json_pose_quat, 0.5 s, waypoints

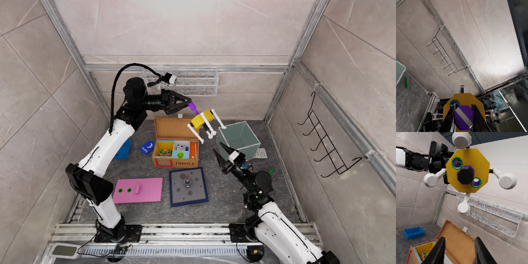R 234 -137 374, 64 67 37, 62 -74 28, 35. L 351 -14 508, 0 -100 4, -48 3 88, 19. Camera -131 -48 905, 65 -1 -76, 0 -100 1
{"right": {"position": [0.234, -0.137, 0.374], "rotation": [0.207, -0.477, -0.297, -0.800], "gripper": 0.035}, "left": {"position": [0.351, -0.014, 0.508], "rotation": [0.698, 0.672, -0.173, 0.177], "gripper": 0.019}}

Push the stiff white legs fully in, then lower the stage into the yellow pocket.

{"right": {"position": [0.226, -0.137, 0.388], "rotation": [0.208, -0.456, -0.306, -0.809], "gripper": 0.036}, "left": {"gripper": 0.000}}
